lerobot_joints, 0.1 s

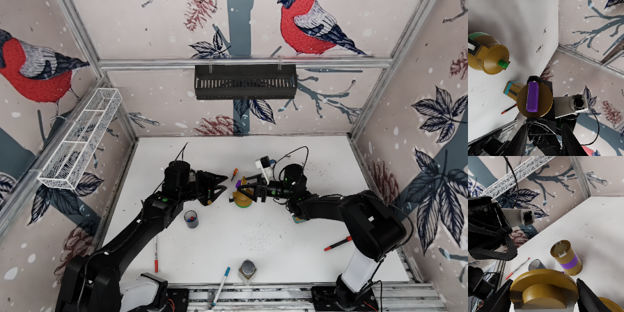R joints 28 102 46 48 -47 26, 332 17 175, 23 97 -10, 81 -24 -54, 61. L joints -19 71 47 -3 36 -94, 314 85 218, 48 -78 -39, 49 -13 86, 34. Camera -119 49 883, 64 0 -77, -1 -100 -1
{"right_j1.pos": 28.4, "right_j2.pos": 102.3, "right_j3.pos": 45.7, "right_j4.pos": 48.4, "right_j5.pos": -47.4, "right_j6.pos": 26.1, "right_grip.pos": 68, "left_j1.pos": -19.3, "left_j2.pos": 71.1, "left_j3.pos": 46.5, "left_j4.pos": -2.6, "left_j5.pos": 35.8, "left_j6.pos": -93.8, "left_grip.pos": 38}

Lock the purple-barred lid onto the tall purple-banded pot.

{"right_j1.pos": 29.3, "right_j2.pos": 103.1, "right_j3.pos": 46.0, "right_j4.pos": 56.6, "right_j5.pos": -44.8, "right_j6.pos": 30.0, "right_grip.pos": 55, "left_j1.pos": -19.3, "left_j2.pos": 71.4, "left_j3.pos": 46.7, "left_j4.pos": -2.2, "left_j5.pos": 36.0, "left_j6.pos": -93.5, "left_grip.pos": 37}
